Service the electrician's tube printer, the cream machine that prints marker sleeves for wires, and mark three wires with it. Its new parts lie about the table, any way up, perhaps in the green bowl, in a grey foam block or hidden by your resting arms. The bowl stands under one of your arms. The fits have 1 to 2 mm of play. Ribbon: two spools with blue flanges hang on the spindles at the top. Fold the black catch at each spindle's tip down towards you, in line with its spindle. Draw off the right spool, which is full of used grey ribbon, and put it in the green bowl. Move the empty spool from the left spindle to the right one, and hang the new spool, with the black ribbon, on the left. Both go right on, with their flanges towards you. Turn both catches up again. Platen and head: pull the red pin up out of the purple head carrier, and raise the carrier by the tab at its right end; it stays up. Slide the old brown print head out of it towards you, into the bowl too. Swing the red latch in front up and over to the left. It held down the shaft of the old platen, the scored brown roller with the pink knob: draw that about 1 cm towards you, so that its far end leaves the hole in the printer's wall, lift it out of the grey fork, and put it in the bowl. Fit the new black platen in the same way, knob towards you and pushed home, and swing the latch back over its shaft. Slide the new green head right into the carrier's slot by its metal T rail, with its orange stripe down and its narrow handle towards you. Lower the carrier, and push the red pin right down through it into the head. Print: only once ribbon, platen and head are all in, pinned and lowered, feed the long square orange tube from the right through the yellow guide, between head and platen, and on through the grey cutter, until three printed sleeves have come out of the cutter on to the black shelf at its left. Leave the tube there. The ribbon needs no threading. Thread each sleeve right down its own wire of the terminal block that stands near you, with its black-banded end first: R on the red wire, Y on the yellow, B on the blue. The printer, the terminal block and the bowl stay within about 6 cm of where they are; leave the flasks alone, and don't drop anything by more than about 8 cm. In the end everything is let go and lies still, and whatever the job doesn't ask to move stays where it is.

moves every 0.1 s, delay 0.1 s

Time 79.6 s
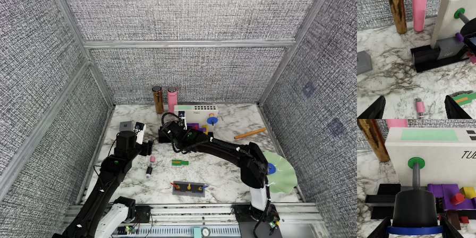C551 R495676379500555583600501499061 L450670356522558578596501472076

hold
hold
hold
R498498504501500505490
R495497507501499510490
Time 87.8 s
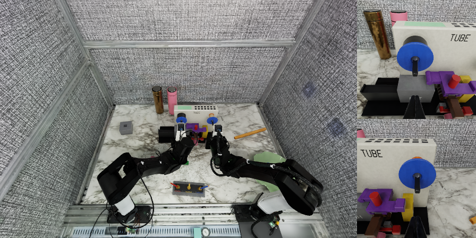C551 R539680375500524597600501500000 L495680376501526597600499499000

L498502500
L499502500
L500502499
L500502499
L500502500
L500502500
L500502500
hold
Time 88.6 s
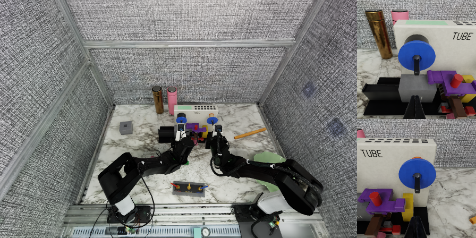C551 R539680375500524597600501500000 L494680376500526596600500500000

hold
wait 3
R500500504 L501500503
R500500507 L502500506500501500500
R500499510 L503499508
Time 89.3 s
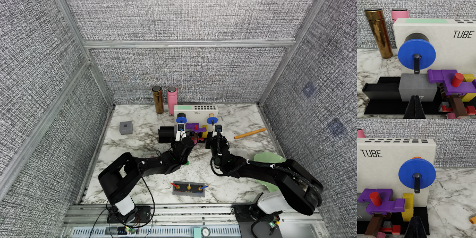C551 R539680375500524597600501500000 L494681376500527596600501500000

R498499511 L503498509
R497499512 L502497510
R497500512 L502498510
R497500510 L502498508
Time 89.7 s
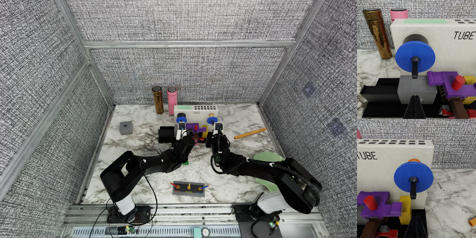C551 R540680377501524597600501499000 L495681378500527596600501500000

R496499508 L502498506
R495498506 L502498503
R495497505 L502498503
R496497505 L502498502
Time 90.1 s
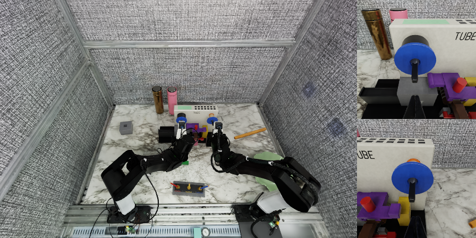C551 R540680378501525597600500499000 L495681379500527596600502500000

R496497504 L502498502
R497498503 L502497502
R498499502 L501497502
L501497501
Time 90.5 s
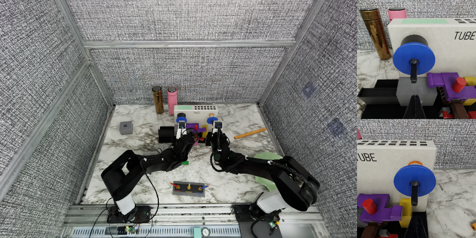C551 R539680379500524597600501500000 L495681379501528596600501499000

L500498501
hold
hold
hold
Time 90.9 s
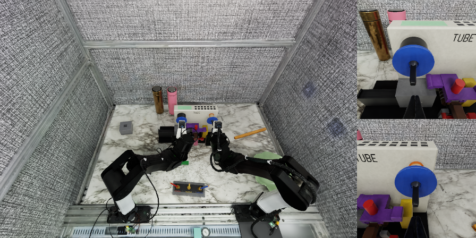C551 R539680380500524597600501500000 L495681380502527596600501498000

hold
R500499505 L500499504
R500498509 L500498509500500501500
R500494510499500499500 L500494510
R500491507 L500491508
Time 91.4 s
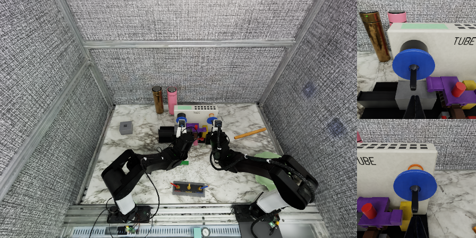C551 R539679382500523597600502499000 L495679382501526596600500499000

R500490503 L500490503
R501490500 L500490501
R501486500 L499486501
R501482500 L499483502
